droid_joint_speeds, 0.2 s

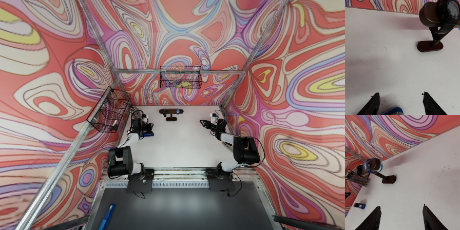R joints -3 93 37 31 -41 29, 412 -224 139, 74 60 -30, 28 -68 -67, 56. L joints 5 81 42 -1 24 1, 387 273 127, 73 -34 -59, -23 -94 26, 55. Camera -108 64 896, 62 0 -78, 0 -100 0

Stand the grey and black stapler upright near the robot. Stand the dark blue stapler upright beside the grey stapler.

[-0.15, -0.54, 0.03, -1.11, 0.38, -0.72, 0.40, -0.02, 0.07, 0.32, -0.63, -0.24, 0.72, 0.40]
